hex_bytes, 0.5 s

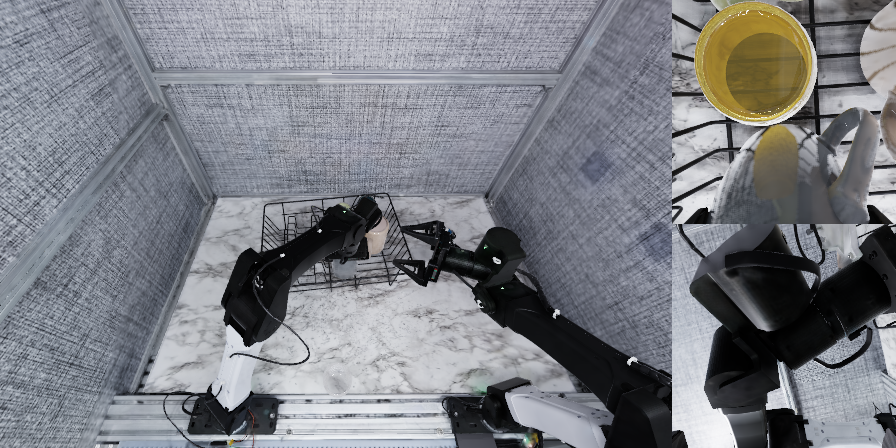R 149 501 348, -94 4 34, -5 97 -24, 95. L 26 678 446, -3 94 34, 100 1 7, 74. Camera 795, 0 77 64, 100 0 0

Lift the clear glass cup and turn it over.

8008008008008008000008147EF8068068087EB0DD
